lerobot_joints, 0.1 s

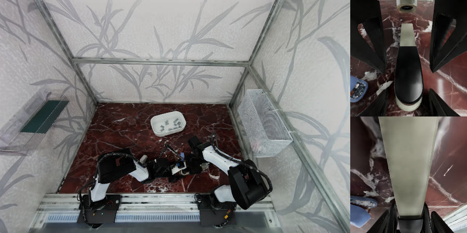R joints 25 79 39 -47 -16 103, 168 -170 42, -7 28 -96, -98 -22 1, 55. L joints -65 118 41 48 10 6, 160 -132 13, 18 -85 -49, -98 -21 0, 57. Camera -130 -64 901, 63 -2 -78, -1 -100 3
{"right_j1.pos": 25.5, "right_j2.pos": 79.0, "right_j3.pos": 39.4, "right_j4.pos": -47.5, "right_j5.pos": -16.1, "right_j6.pos": 103.5, "right_grip.pos": 60, "left_j1.pos": -65.3, "left_j2.pos": 118.5, "left_j3.pos": 40.8, "left_j4.pos": 47.7, "left_j5.pos": 9.9, "left_j6.pos": 6.2, "left_grip.pos": 61}

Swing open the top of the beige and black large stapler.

{"right_j1.pos": 25.5, "right_j2.pos": 79.0, "right_j3.pos": 39.4, "right_j4.pos": -47.5, "right_j5.pos": -16.1, "right_j6.pos": 103.5, "right_grip.pos": 60, "left_j1.pos": -65.8, "left_j2.pos": 119.4, "left_j3.pos": 40.9, "left_j4.pos": 47.6, "left_j5.pos": 8.2, "left_j6.pos": 5.2, "left_grip.pos": 60}
